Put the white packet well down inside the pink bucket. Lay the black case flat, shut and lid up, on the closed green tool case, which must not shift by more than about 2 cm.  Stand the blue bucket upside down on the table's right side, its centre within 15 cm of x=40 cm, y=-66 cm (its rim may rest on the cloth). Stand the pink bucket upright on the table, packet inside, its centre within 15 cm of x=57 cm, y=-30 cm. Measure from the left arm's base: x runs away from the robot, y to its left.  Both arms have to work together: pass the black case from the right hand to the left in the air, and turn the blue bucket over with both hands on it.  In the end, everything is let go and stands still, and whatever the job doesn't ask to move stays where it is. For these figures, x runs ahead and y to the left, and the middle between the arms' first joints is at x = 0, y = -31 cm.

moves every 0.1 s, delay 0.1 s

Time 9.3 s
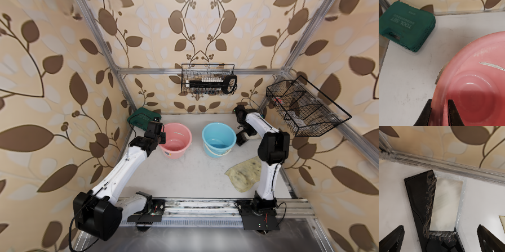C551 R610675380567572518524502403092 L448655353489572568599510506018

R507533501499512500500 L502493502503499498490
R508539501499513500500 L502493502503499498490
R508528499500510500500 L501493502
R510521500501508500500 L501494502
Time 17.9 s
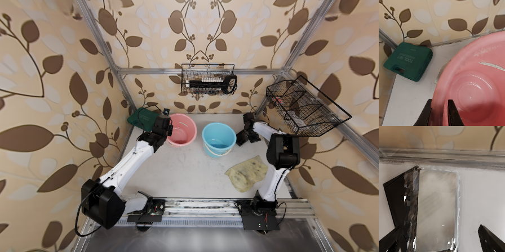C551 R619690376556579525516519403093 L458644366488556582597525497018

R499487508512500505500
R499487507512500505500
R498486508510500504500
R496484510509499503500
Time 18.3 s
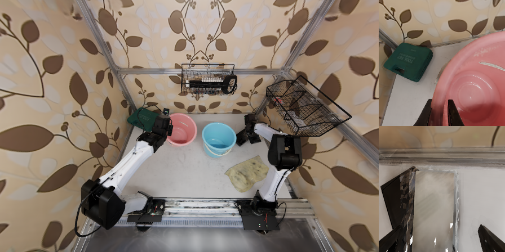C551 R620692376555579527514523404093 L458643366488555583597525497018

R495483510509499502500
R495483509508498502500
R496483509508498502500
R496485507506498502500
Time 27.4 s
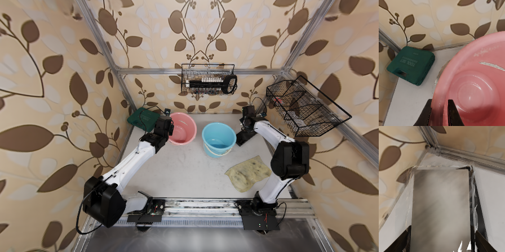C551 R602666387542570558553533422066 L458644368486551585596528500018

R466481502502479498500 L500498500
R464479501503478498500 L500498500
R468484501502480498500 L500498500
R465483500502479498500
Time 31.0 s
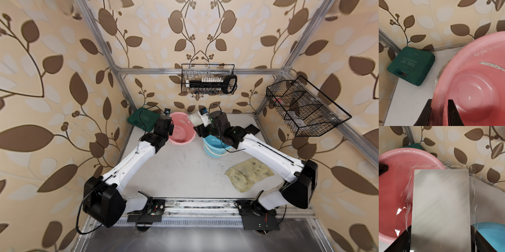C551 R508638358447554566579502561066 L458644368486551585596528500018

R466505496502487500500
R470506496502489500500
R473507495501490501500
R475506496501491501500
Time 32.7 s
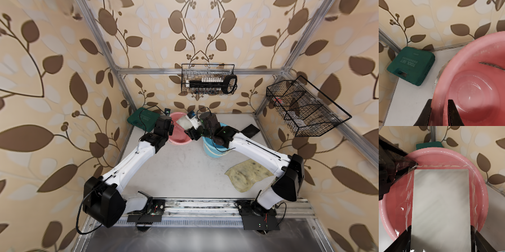C551 R495640355438553557567499574066 L458644368486551585596528500018

hold
hold
R501502500
R501502500
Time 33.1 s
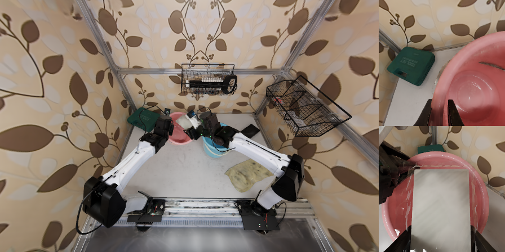C551 R495640355437552557567499574066 L458643368486551585596527500018

R502502500
R501502500
R501502500
R501502500
R501502500
R501502500
R501502500
R501502500
R501502500
R501502500
R501502500
R501502500
R498506501499500498500
R495510503498500497500
R486520508496501494500
R479526513495501493500
R482517511497501495500
R484519511497501494500
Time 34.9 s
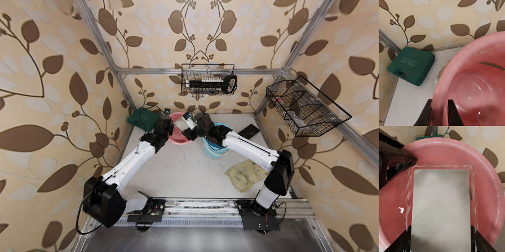C551 R489649358440560554566499575066 L458643368486551585596527500018

R484519512497502493500
R483513513498502495500
R483522513497502494500
R485529512496502493500
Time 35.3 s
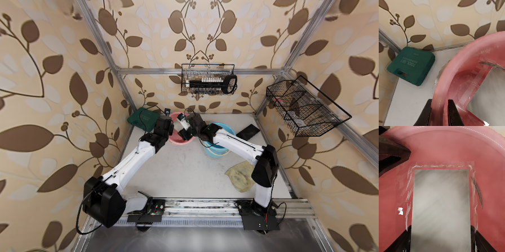C551 R484656361445565551566497575066 L458643368486551585596527500018

R489520511497502495500
R490522510497502495500
R492523510497502495500
R489526513497502495500
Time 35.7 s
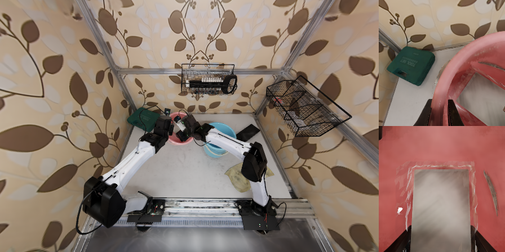C551 R480664364449570549566496575066 L458644368486551585596528500018

R489534513496502494500
R491535511495501494500
R493532510496501495500
R495520508497501497500
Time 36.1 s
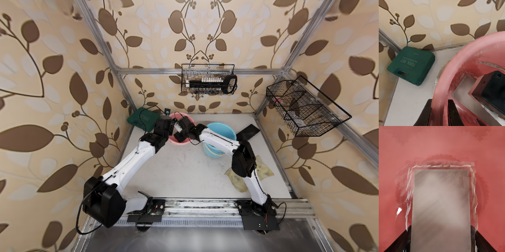C551 R476677368453576546566496575066 L458644368486551585596528500018

R497511506
R499505504
R500502503
R500501503
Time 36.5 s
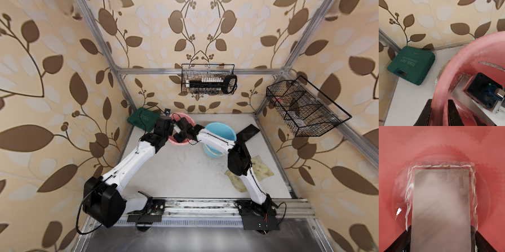C551 R476679369454577545566496575066 L458644367485551585596528500018

R500501503
R500501503499501499516
R501501503499501499516
R502501501499501499511
R503505499
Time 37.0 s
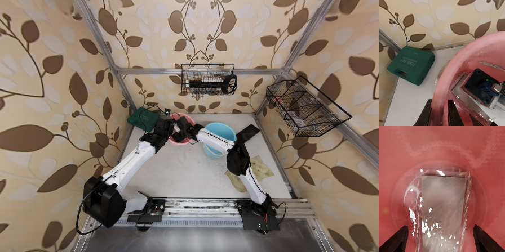C551 R475678370454576546567495574080 L458644367486551585596528500018

R503505498
R503505498
R505499497499500500500
R506493495500500501500
R510479490502500502500
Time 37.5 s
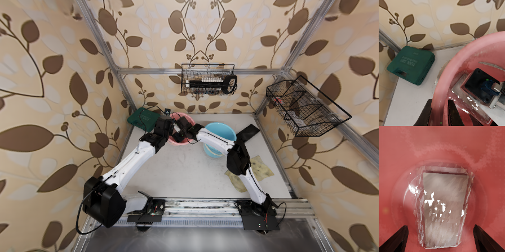C551 R475679370455576546567495574080 L458644367486552585596528499018

R513463485504500504500 L499498501
R513454486505500505500 L497497502
R512443484506499508500 L494496503503497500490
R512440482507499509500 L493496503502497501490
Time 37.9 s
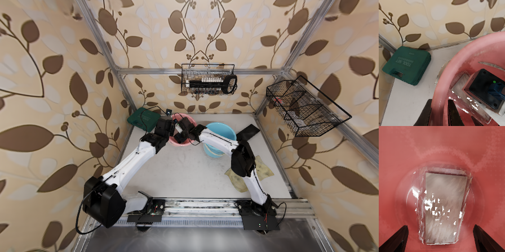C551 R479673367454575548568494573080 L460644367489552585596527496018

R512446482507498509500 L493498501
R514447478507498509500 L493499501
R516449476508498510500 L493500500
R517454476508498509500 L493501500
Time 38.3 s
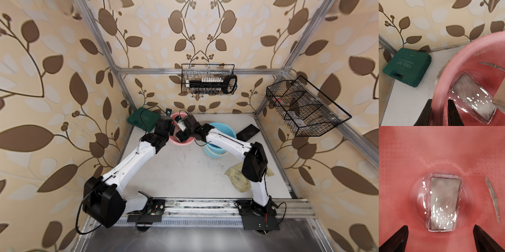C551 R483661363448567552568495573080 L460643368490551586596526496018

R521455475508499509500 L493501500
R519449478511500512500 L502504498
R516449482512500513500 L511507496497505499490
R521447489512503515514 L512507496497506499490
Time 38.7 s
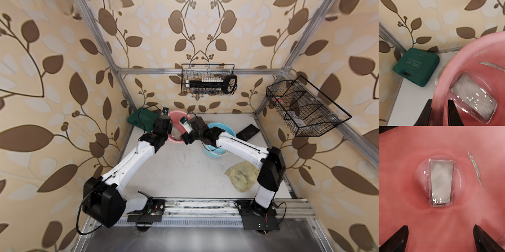C551 R492655355446565554568496574080 L455642369482548586596528505018

R526447495511506516514 L511507497497505499490
R526455499509507514507 L510507497497505499490
R532460507507511513500 L507506497497504499490
R537466514506514512500 L504506497497502500490
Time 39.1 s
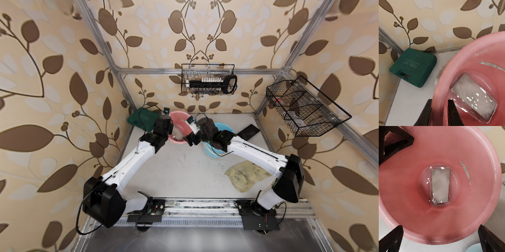C551 R499647352443558559571498570093 L458642368485549586596527501018

R544471517504516511500 L501505498
R547473518503517511500 L499503500
R547473518503518511500 L497501503499499499490
R547474517503518511500 L496500505
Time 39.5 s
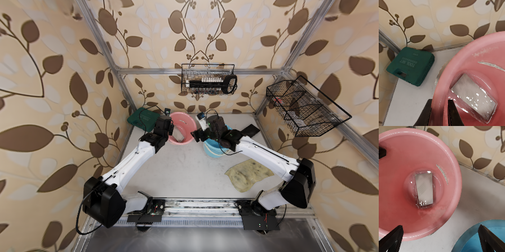C551 R512645358450556566581504558093 L458643368487551585596527499018

R534477511503513509500 L496500506
R534479511503513508500 L493498513498497497490
R537481511502514508500 L489498521496496496490
R545483513501516508500 L486498527495495495490
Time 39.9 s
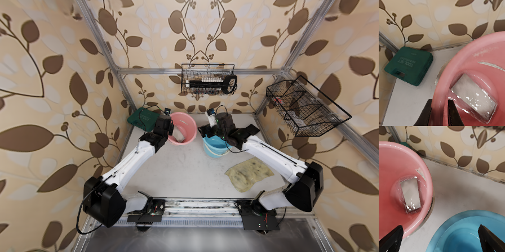C551 R522643362457555571588509547093 L458643370487552584597525499018

R537483509502514507500 L489502521495496496490
R537484508502514507500 L492508520494496495490
R538486509502514507500 L494512522493496495490
R544487511501516507500 L493513529492495494490
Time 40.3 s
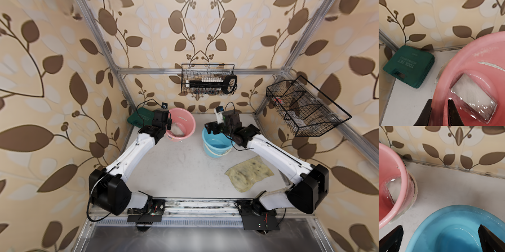C551 R534643366465556575593514533093 L455642376487556582598520501018

R536486509503513506500 L493512522494496495490
R534487508503513506500 L496513521494496495490
R536488508503514506500 L499514522494496495490
R542489511502516506500 L500514529493496494490
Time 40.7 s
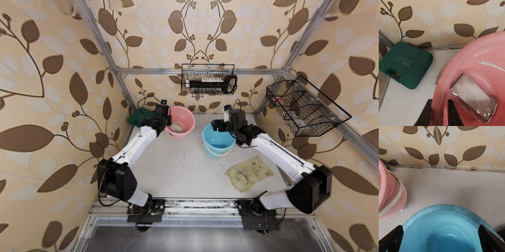C551 R544645370473558577596518520093 L455644383487561578599516504017

R549491513502518506500 L500515532493495493490
R548494513501519506500 L499516531493495493490
R545496512501518506500 L501516529493495493490
R543501512501518506500 L502516529493495493490
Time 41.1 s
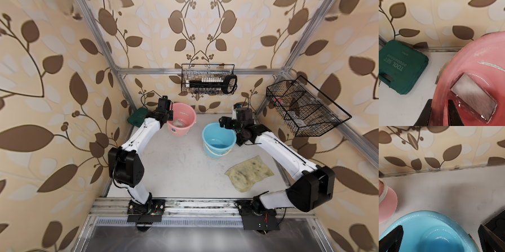C551 R559646375485559579597523502093 L457646393489565575599509506017

R543506514500518505500 L502517529493495493490
R541510514499518505500 L501518528493495493490
R541514514499519504500 L500521527493495494490
R541513514500519504500 L500524526493495495490
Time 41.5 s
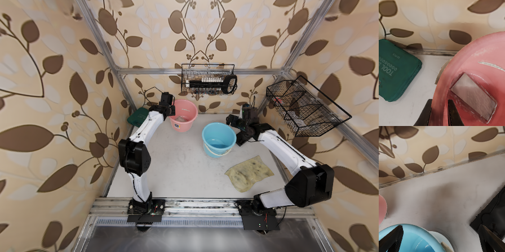C551 R572651379496562578595527483093 L459647403491568573600503510017

R541512513501519504500 L501525525493496495490
R541514512501519504500 L500527522493496496490
R541515512502519503500 L499528520493496497490
R540516511502519502500 L498529518494496497490
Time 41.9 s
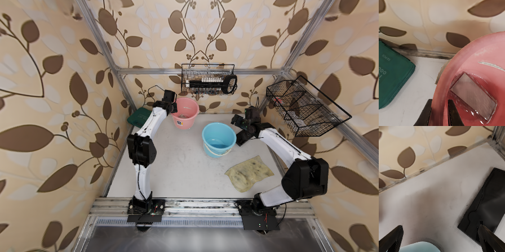C551 R584658382508567574589528465093 L462651410492570571599499512017

R539519510502519502500 L497528513495497498490
R539521509502519501500 L495527508495497499490
R539522508502520501500 L494525506496497499490
R530512506504515500500 L494520505497498500490
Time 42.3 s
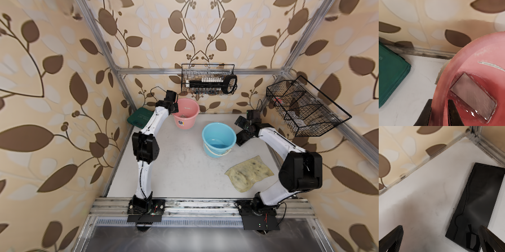C551 R595668383519570569581528449093 L463656413493572569599497513018

R529513505504515500500 L493520505497498500490
R531514504504515500500 L493522505497498500490
R537521505504518499500 L494525505497498500490
R530517504503515499500 L494526505497498500490
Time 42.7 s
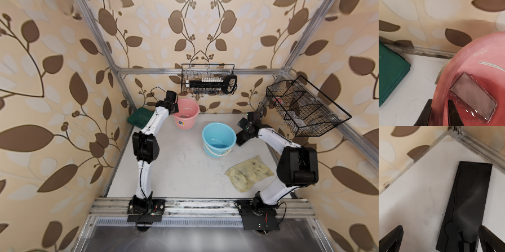C551 R603675384527572564574528438093 L463656413493572569599497514018

R527515502504514498500 L493525504497498500490
R524510503505512498500 L493522505
R525509503505512498500 L494519505
R525510502504512498500 L493517505
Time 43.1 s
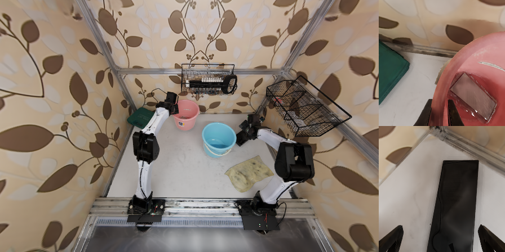C551 R609682384534573560566527430093 L463659413492573568599497514018

R521508501504510498500 L493518505
R518504501504509498500 L493519504
R516502501504508498500 L493518503
R515501502504507498500 L494516503
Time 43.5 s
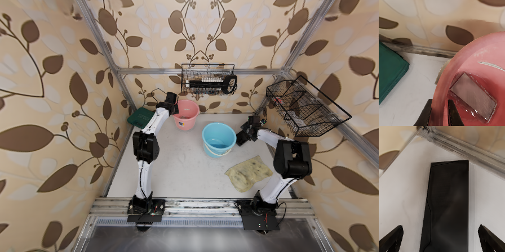C551 R613686384537573557561526426093 L462660413492573568599497515018

R514501502504506497500 L495514503
R514500502504506497500 L496513503
R514500501504506497500 L496513502
R512499501503506498500 L497510501
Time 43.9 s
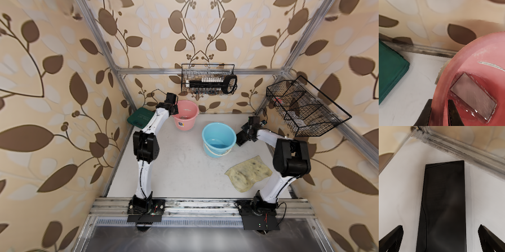C551 R615688384539573556559526424093 L461662414492574567599497515018

R511498501503505498500 L499504500
R509496501503504497500 L501503500
R508494501504503497500 L501503499
R508493501504503497500 L501503499
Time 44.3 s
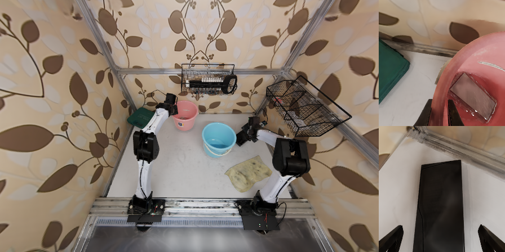C551 R616690383540574555558526423093 L461662414492574567599497516018

R507493501504503497500 L501502499
R506494501503503498500 L501502499
R505495500502502498500 L501502499
R503495500 L501503499
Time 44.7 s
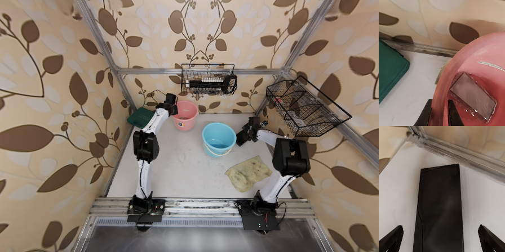C551 R617689384543572555556527422093 L461662414492574567599497516018

R501496500 L500502499
R500497500 L500502500
R499497500 L500502500
R499497500 L500502500
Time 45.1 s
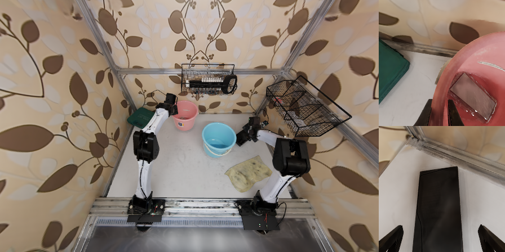C551 R618689384544571555556526421093 L461663414492574567599496516018

R499498500 L499502500
R499498500 L499502500
R499498500 L499502499
R499497500 L499502499
R499497500 L499502499
R499498500 L499502499
R499498500 L499502499
L499502499
L499502499
L500502499
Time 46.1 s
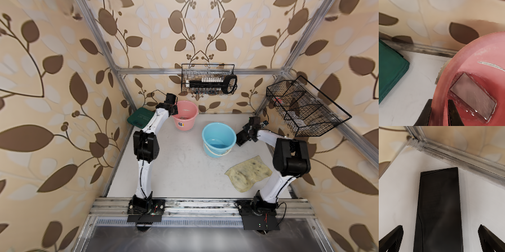C551 R618688384544571556556527422093 L461663414492574567599496516018

L499502499
L499502499
L499502499
R500504500 L500502499499500501540
R500507500 L500501499499500501540
R500515500 L500500499500500500540
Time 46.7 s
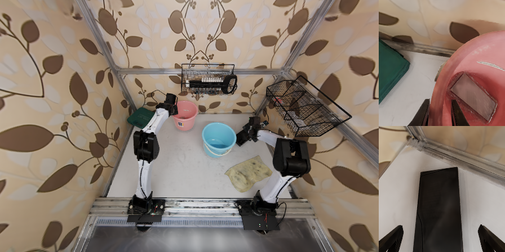C551 R618689383544571555556527421093 L461665414491575566599498516055

R500523501 L500491499501501500515
R501530502 L500486499502501499509
R501537503 L501486499
R501539504 L502482500503501499500
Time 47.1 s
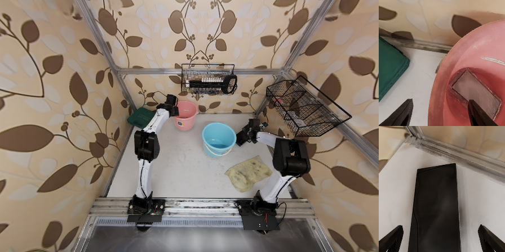C551 R618693383544570556556528422093 L461666414490576565599498516069

R500538504 L502479499503501499500
R498527508 L502472498503501499500
R496518511499500499500 L502468496503501499500
R495513512 L502464493503501499500
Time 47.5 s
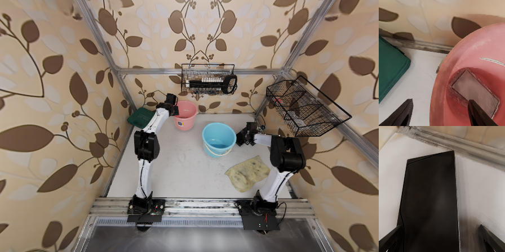C551 R618700383544571555556527422093 L461662414491575565599498516069

R495510514498501498500 L502464490
R493510513496500497500 L502463484
R493512510494500496500 L503460482
R495514505493500496500 L503464483
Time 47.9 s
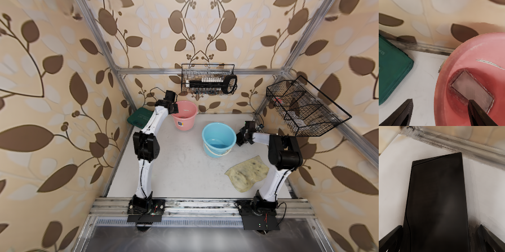C551 R616699387545570556556526422093 L460658412490576564599499517069

R497516502491500495500 L504460482504501499500
R498517501490501495500 L504457483506500498500
R497516501489500495500 L503457484506500498500
R497516501490500495500 L503461485506500498500
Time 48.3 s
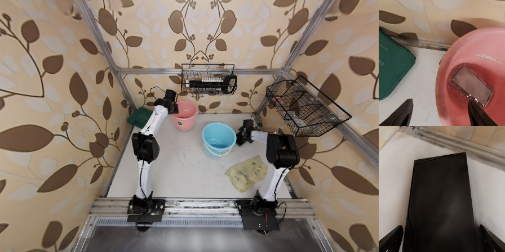C551 R616700388548571552556521420093 L461653408490576564599500516069

R497516499491500495500 L502470487504500498500
R497517499489499494500 L502474488504500498500
R497518500487499492500 L502475487503500498500
R497519500487499493500 L503474488504500498500
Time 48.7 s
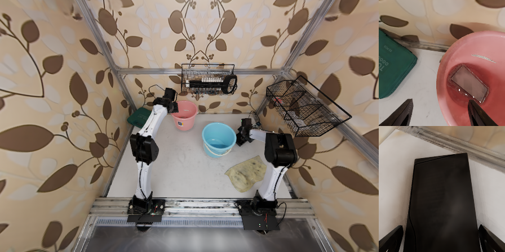C551 R616700389551571548557515419093 L461651406490576564599500516069

R498520497487499493500 L503474489504500498500
R498519496488499494500 L503475491505500498500
R499518496490499495500 L502477492504499498500
R500517497492499496500 L501478493504499498500
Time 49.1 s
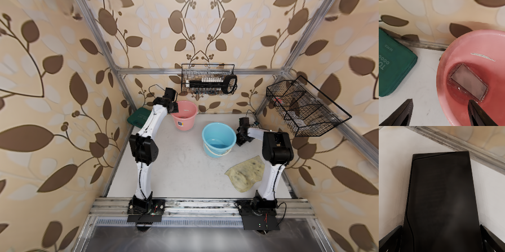C551 R616702389554572543557506418093 L461650405490576564599500515069

R500516497494499497500 L502478493504499498500
R500515497494499497500 L502478495505500498500
R500516497494499497500 L501483497504500498500
R500516497494499497500 L500492499
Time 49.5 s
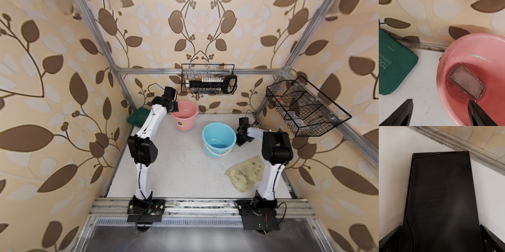C551 R616702388554572543558506418093 L462644403491574567599498516069

R500516497494499497500 L500503502
R500514497495499498500 L500508503
R500509497496500499500 L501508503
R499508497 L501508503
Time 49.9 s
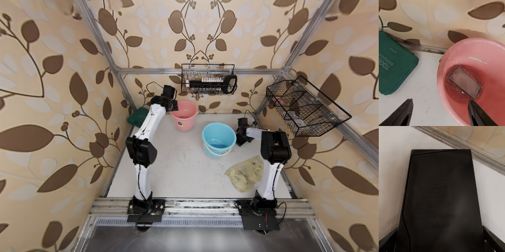C551 R616704388557571541558501419093 L462642403491573567599497516069

R498508497 L501507503
R498507497 L500507502
R498507497 L501506502
R498507498 L500506502
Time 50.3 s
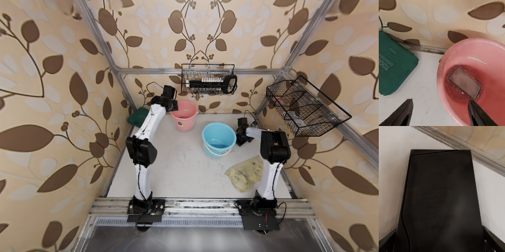C551 R616704388557571541558500419093 L462643403491573568599497516069

R498506498 L501505501
R498506498 L501504501
R498506498
R498506498
